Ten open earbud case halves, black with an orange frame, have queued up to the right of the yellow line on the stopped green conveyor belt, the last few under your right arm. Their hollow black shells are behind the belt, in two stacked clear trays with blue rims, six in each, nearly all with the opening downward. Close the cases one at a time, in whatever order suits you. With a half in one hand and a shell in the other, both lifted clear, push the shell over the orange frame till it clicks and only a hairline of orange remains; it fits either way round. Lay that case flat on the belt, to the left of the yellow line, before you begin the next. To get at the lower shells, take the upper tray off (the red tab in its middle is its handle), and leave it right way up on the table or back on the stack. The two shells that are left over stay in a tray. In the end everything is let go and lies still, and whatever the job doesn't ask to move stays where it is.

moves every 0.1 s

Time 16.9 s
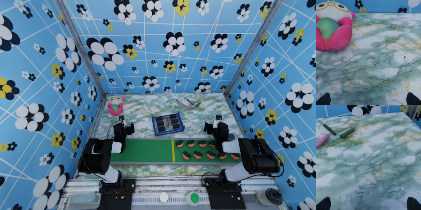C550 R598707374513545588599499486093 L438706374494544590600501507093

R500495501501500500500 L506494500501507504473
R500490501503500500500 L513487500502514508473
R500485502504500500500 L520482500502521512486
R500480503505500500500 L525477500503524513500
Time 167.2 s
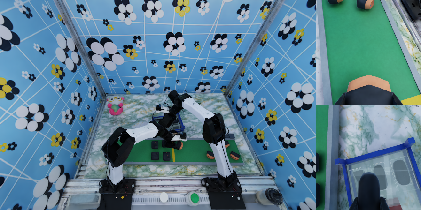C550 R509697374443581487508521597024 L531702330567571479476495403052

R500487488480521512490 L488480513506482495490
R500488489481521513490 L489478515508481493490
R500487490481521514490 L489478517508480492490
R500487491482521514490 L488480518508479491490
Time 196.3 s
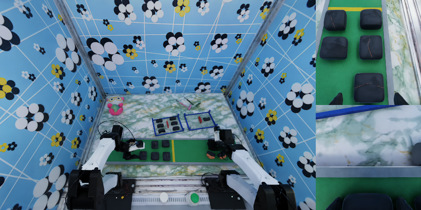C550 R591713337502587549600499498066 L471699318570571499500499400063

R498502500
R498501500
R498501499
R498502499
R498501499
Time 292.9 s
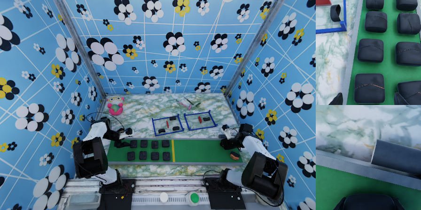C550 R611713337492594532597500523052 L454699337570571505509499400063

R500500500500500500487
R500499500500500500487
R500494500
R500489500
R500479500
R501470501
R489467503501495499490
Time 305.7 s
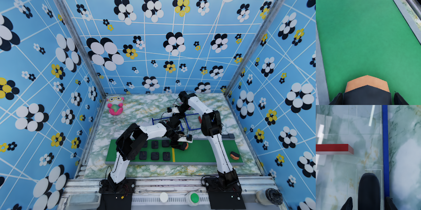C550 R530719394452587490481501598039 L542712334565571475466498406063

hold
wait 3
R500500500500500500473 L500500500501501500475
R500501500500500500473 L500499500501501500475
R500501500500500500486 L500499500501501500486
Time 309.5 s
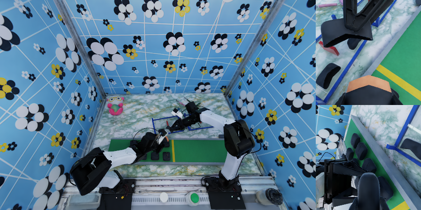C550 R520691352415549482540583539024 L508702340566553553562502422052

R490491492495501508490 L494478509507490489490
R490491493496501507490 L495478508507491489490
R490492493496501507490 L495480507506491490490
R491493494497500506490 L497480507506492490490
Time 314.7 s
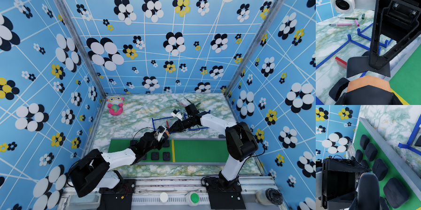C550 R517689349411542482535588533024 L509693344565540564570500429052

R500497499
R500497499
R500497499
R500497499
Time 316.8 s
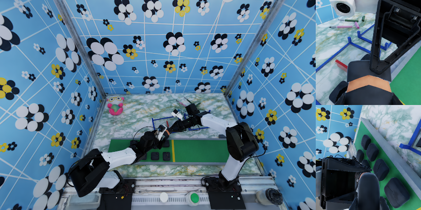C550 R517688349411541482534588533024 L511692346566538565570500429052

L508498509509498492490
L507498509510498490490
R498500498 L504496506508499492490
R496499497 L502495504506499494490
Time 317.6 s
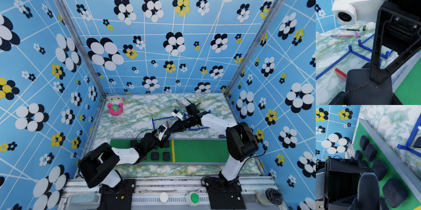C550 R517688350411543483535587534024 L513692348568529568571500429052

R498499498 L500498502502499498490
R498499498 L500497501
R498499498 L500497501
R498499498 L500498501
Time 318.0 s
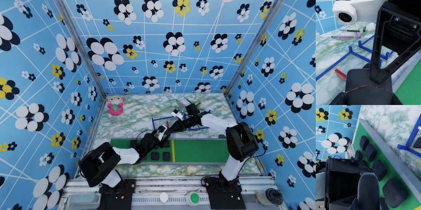C550 R517688350411542483535587534024 L513692348568527568571500429052

R498499498 L500498501
R499499498 L500498501
R499499498 L500498501
R499499498 L500498501
R499499498 L500498501
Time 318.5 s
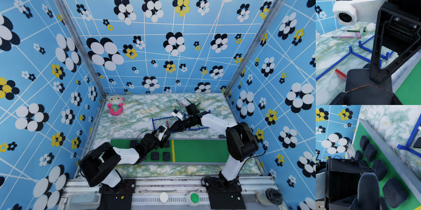C550 R517688350411542483535587534024 L513692348568527568571500430052

R499499498499499501516 L500498501
R499499498499499501516 L500498501
R499500499500500500511
R506504511503504497500 L500505499
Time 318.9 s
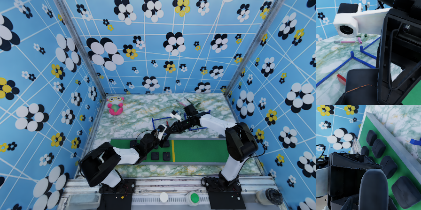C550 R515687346411538477530590532038 L513689349568523570572500430052

R507505513503505497500 L500508498497501503490
R507505513504505497500 L500508498497501503490
R507504512504504497500 L500508498497501503490
R508503513504503497500 L500508498498501502490
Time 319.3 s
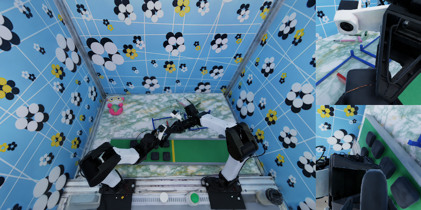C550 R516687347410539478531590532038 L513690349567525570572500430052

R512498515503502497500 L500506498
R514494518503501497500 L500503499
R521494517503503495500 L500502499
R527498511501504492500 L500502499
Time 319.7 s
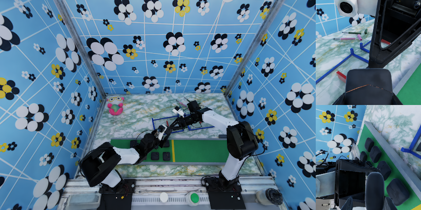C550 R520683353410540482533589533038 L513691349567526569572500430052

R534503502499506489528 L490505499499505508490
R539503499500507486528 L479508499498509515490
R541502495502508484515 L465508499497511518490
R542501492503508483500 L460505497497513518490
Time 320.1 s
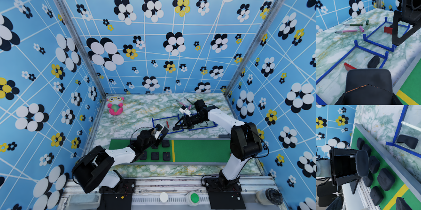C550 R531683354413547488543586528066 L504692350567535566569506427052

R537504489502507484500 L465508493496514517490
R537510487500508483500 L466512489495515516490
R538514486499508483500 L466512487494516515490
R540513486500508482500 L462510486494515514490
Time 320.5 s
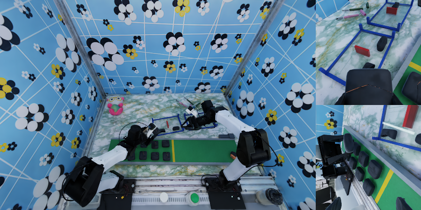C550 R541683352418557496554580525066 L491695350565549558561511422052

R531511489500506485500 L474505487496513510490
R531511488501506485500 L475504485496514508490
R534513486500507485500 L471505484495514508490
R541514484500509483500 L462503485494512508490
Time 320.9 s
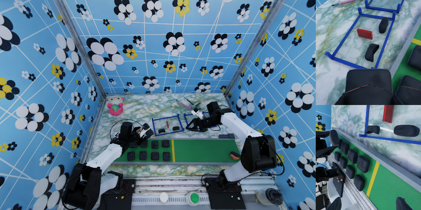C550 R549684350424565503564574521066 L479697349564558551555512417052

R533511488500507486500 L473501485496511505490
R533512486500507485500 L476501481495512504490
R536515484499507484500 L472503479494511503490
R542516482500509482500 L464502480493510503490
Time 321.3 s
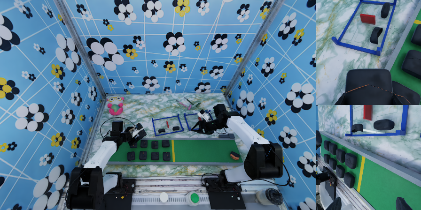C550 R559686347431572510573567515066 L467697348562563546551512415052

R534513485500507485500 L475502482494509502490
R534514484500507485500 L478505477493510501490
R537516482499508484500 L475505475492508500490
R544517480499510482500 L466504475491506499490
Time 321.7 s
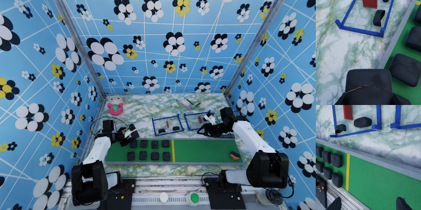C550 R568688343440578517580559509066 L455698346560569541549510413052

R535513484499507485500 L478502478493506498490
R536515482498507484500 L482503476493508497490
R539518480498508483500 L481504474493508496490
R544519476498510482500 L475503475493506495490
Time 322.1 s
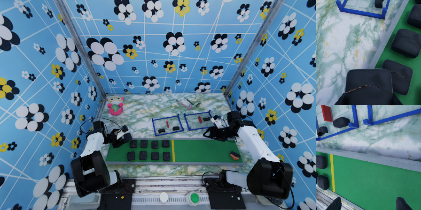C550 R578691339451584523587550501066 L444700342559572537547507412052

R546518475499511481500 L478504475494506495490
R547518475498511480500 L485505475495507494490
R546519475497510481500 L489506476495507493490
R546520475497510480500 L497508480496505494490
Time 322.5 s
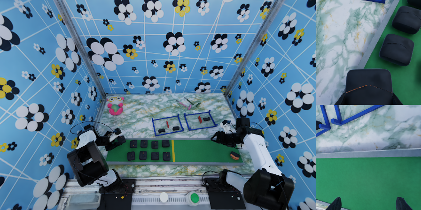C550 R591694333467590530592538489066 L434703339560573534545504411052

R546521473497510480500 L504508484496504494490
R545520474497510481500 L510509487497504495490
R546519475497510480500 L510513487496502494490
R545519476497510480500 L510516487495501494490
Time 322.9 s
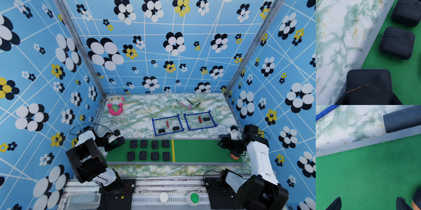C550 R602699327483593533594525476066 L433706339561572533542505410052

R543518477497509481500 L510516487495501494490
R533514482497506485500 L510511488495500495490
R529512485497505486500 L510508488496500495490
R526511486497504487500 L510506488496500495490
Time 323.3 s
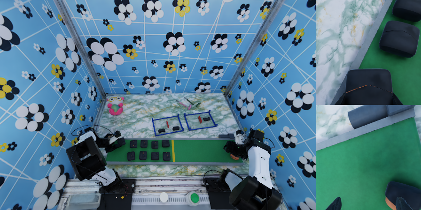C550 R611702322496594533594515469066 L433709339560572533542506410052

R525511485497505488500 L510505487495500494490
R523509486496505489500 L511505487494500494490
R520508488496504490500 L511505486494500494490
R518507489496503491500 L511504486494500494490
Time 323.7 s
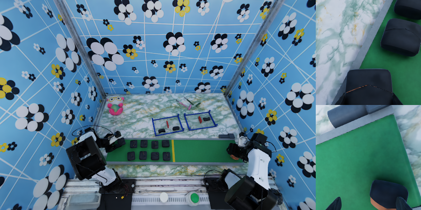C550 R615704320503594533593510465066 L433710339560573534542507410052

R517507489496503491500 L512504486494500494490
R516507489497503491500 L512504485494500493490
R515507489496503492500 L512505485493500493490
R514507489496503492500 L512504485493500493490
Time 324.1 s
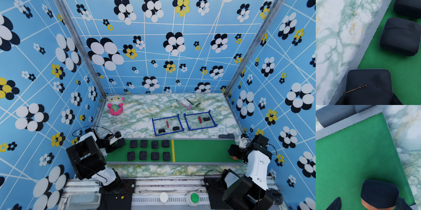C550 R618705318507594534592506462066 L434711338561572533542506410052

R512505491496503493500 L510502487494500494490
R510505492496502494500 L509500489495500495490
R509504493497502495500 L509500489495500495490
R508504493496502495500 L508500490496500495490
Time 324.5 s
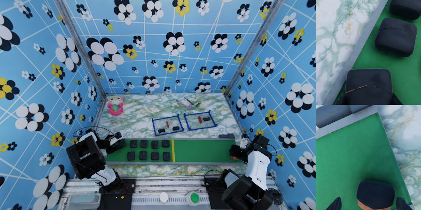C550 R619705318509594533592505462066 L435712337562572531542502409052

R507504493496501495500 L506499493498500496490
R507504493496501496500 L504499497
R506504494497501496500 L502499500
R504502496498501497500 L501498501
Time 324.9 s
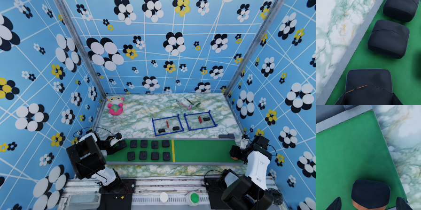C550 R620706317512594531592501461066 L436712335564571529542499409052

R503501497
hold
hold
hold
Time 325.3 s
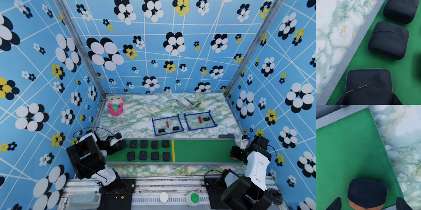C550 R621707316513594530592500461066 L436711335564570530542499409052

hold
R500500504500507501500 L499500501500500501514
R500500507500514501500 L499500501500500501511
R500508506500513501500 L499494501500500501508
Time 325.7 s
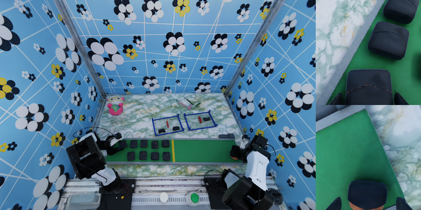C550 R621707317515594529590499457066 L436711335564570530542499409063

R501516504501510501500 L499488501
R502516501500507500500 L499481501
R502511501500504500500 L498475503
R503504504 L497474504
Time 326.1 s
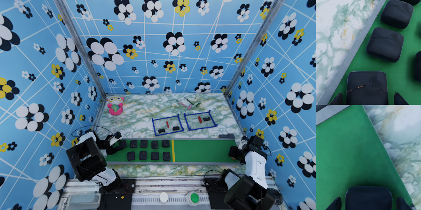C550 R621711317516595528587500451066 L436707335565570529542499409063

R502503504 L498477502
R500504502 L499481501
R499504501 L499484501
R499504501 L498485502
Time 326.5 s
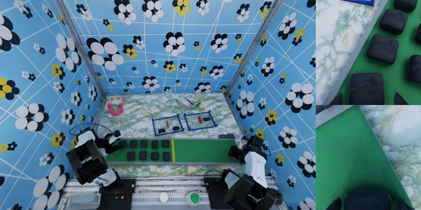C550 R621712317517594529587500450066 L437703335565570529542498409063

R499503501 L497485503
R499503501 L497485503
R499504501 L497488503
R499505501 L497490503
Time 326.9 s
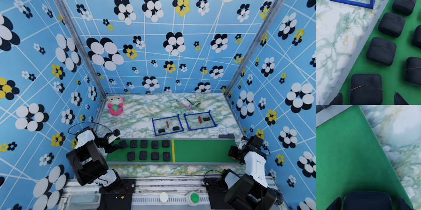C550 R621712317517594529587500450066 L437701335565570528542497409063

R499504501 L497492503
R499502501 L496493504
L496493505502500502500
L496493505503500502500
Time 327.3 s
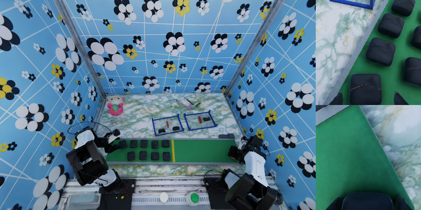C550 R621713318517594529587500450066 L437700335565570529542497409063

L497495504502501502500
L498497501
hold
hold
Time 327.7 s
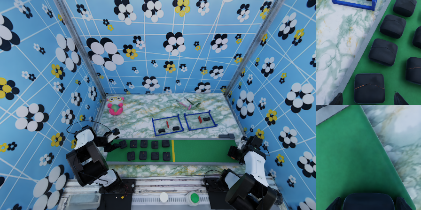C550 R621713318517594528586500450066 L436699336565570529542499409063

hold
hold
R500500500500500500472
R500500500500500500472
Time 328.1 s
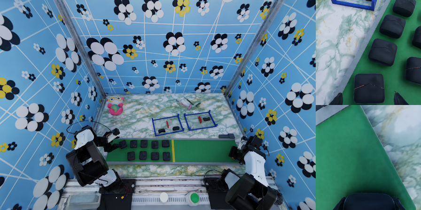C550 R621713318517594528586500450053 L436699335565570529542499409063

R500500500500500500486
R500500500500500500487
R500500500500500500487
R500500500500500500487
R500494500
R500489500
R500479500
R500470501
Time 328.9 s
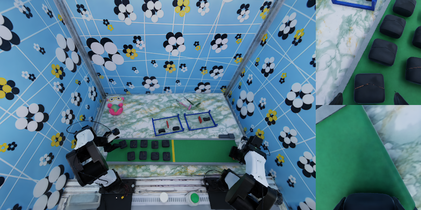C550 R621711317516595527586500450052 L436699335565570529542500409063

R496468503501495499490
R488472502500490499490
R478482501499483499490
R472487501498478499490
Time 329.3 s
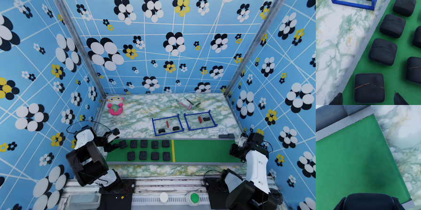C550 R617705319514594530591499459052 L436699335564571529542500409063

R469490501498475499490
R468492502498474499490
R467492502499473500490
R465493503500473500490
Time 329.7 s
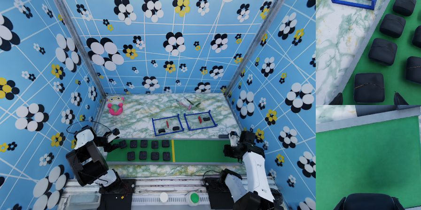C550 R607704320507595530599497485052 L436699335564571529542499409063

R464494502500473501490
R463494503501473502490
R463495502500473502490
R462495502500473503490
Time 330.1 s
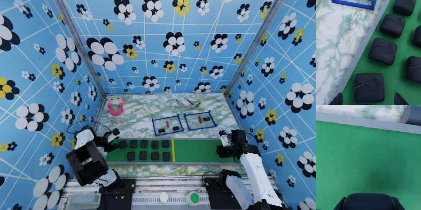C550 R595704321498595531599498515052 L436699335564571529542499409063

R462495502501473503490
R463495503501474503490
R462494504501474503490
R462494505502474503490
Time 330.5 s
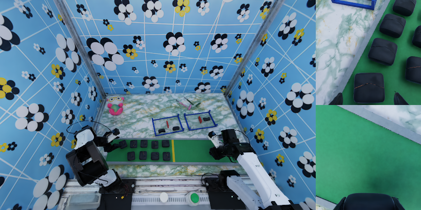C550 R585704320489595529592499540052 L436699335564571529542499409063

R462492508503474503490
R462490510504474504490
R461489512504473504490
R460489512504473504490
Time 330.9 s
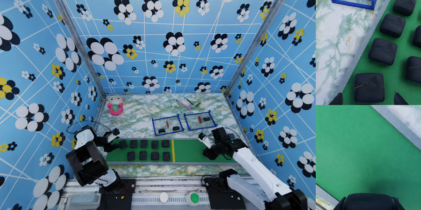C550 R572705321480596522575501566052 L436699335564571529542499409063

R460492511504473504490
R460494510505473504490
R462498508505473504490 L506500499500501500500
R463500508504473504490 L512500498500502501500
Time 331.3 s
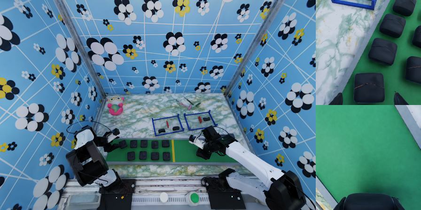C550 R562707321475596514554502584052 L436699335565571529541499409063

R468503508504476504490 L521500497500505501500
R471504507504478504490 L529500495499506502500
R479504507504485504490 L535501492499507502500
R486505506503490504490 L538501491498507502500
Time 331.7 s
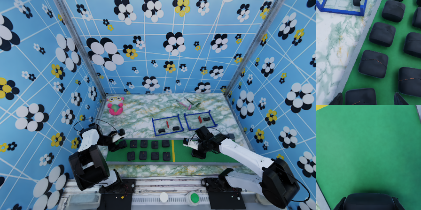C550 R555711323472596511538500593052 L445698334566572523532500405063

R492505504502495504490 L541502490498507501500
R494506501501496503490 L542502490498507501500
R496504499500497503490 L528503493498504501500
R496502499500498503490 L528502494499503501500
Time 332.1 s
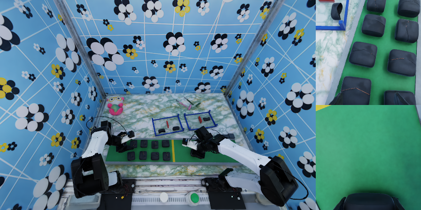C550 R554713324471595512536499593052 L458698331567573514522499402063

R496501498499498502490 L532502494499504501500
R497500498499498502490 L530502494499504501500
R497499498499498502517 L532501494500505501500
R497499498499498502517 L533502494500504501500
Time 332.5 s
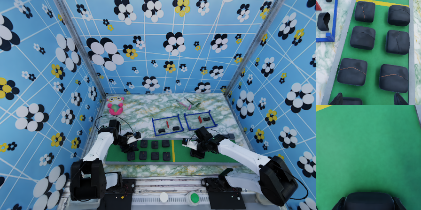C550 R554713324471595513535499594061 L468697328567574507513497401063

R497499497499498502513 L532502494500504501500
R498495497 L534501494500504500500
R499490498 L536501496501504500500
R500488498 L534501496501504500500
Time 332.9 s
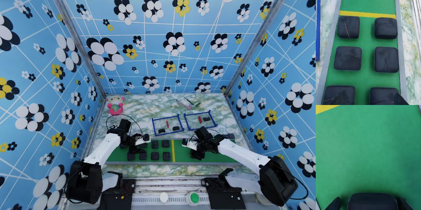C550 R554713323470595511534500594068 L480697325567574498503495400063

R499476500 L536501496502504500500
R498465502 L538500497502503500500
R498463502 L537500499502503499500
R499468506499498500500 L540499500502503499500
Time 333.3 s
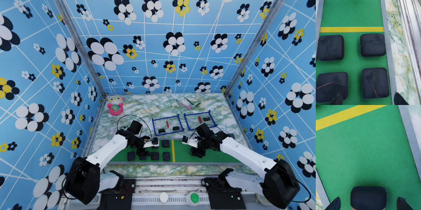C550 R553704325468594513534499594068 L491698320565575491494493400063

R500474508497497498500 L543497503503503498500
R499478511497496497500 L544494505505503497500
R498484518497494497470 L546493506506503496500
R497488523497492496470 L547493507506503496500
